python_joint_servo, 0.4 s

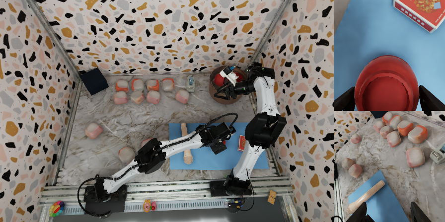R joints -13 120 119 -88 -55 -57, 421 -261 237, 19 80 -57, 75 -49 -44, 59. L joints -69 148 132 -42 0 0, 230 -273 49, 20 -49 -85, -93 -37 0, 80. Camera -89 21 978, 49 -3 -87, -4 -100 1
right.servo_j([-0.229, 2.101, 2.070, -1.539, -0.964, -0.997])
right.gripper.move(0.059)
left.servo_j([-1.196, 2.585, 2.302, -0.741, -0.003, 0.003])
left.gripper.move(0.080)

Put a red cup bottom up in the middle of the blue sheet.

right.servo_j([-0.229, 2.101, 2.069, -1.551, -0.964, -0.998])
right.gripper.move(0.060)
left.servo_j([-1.197, 2.588, 2.297, -0.743, -0.012, 0.001])
left.gripper.move(0.076)
